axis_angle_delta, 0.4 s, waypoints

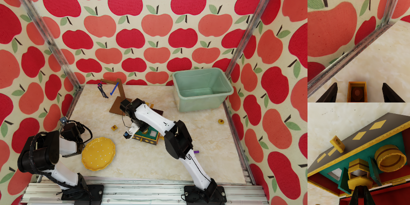R 329 9 100, 16 -15 -98, 73 69 1, 10. L 347 468 64, 69 60 -41, 65 -76 0, 67. Camera -87 -64 885, 61 2 -79, 1 -100 -1

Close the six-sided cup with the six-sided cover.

right position: -0.1 -0.1 -0.3; rotation: -0.62 0.79 -0.06 0.5; gripper: 0.0
left rotation: -0.28 0.96 0.00 0.1; gripper: 6.8
